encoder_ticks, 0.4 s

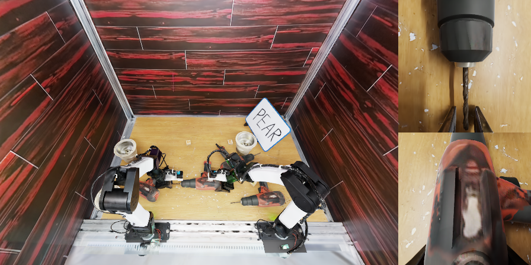R joints 37 96 43 -9 -31 -44, 218 -25 29, -1 64 -77, 100 1 0, 68. L joints -4 91 44 -45 24 86, 219 224 15, -7 -39 -92, -100 0 8, 19. Camera -134 62 897, 63 0 -78, 0 -100 -1
2473,3140,2541,1947,1699,1543,68,2006,3087,2544,1542,2317,3025,19

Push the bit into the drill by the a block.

2481,3149,2541,1954,1695,1542,27,1992,3101,2534,1555,2318,3018,0
